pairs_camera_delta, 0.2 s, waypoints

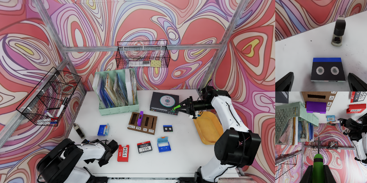R 238 97 700, -87 19 46, -20 72 -67, 15. L -325 373 773, -79 0 62, 50 -60 63, 89. Camera 843, -3 -70 -71

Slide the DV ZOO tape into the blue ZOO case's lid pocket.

R: position x=+0 y=+0 z=+0 rotation rx=+0.3 ry=-0.1 rz=+0.3 grip=-15 | L: position x=+0 y=+11 z=+30 rotation rx=+1.9 ry=+1.0 rz=-0.4 grip=+1
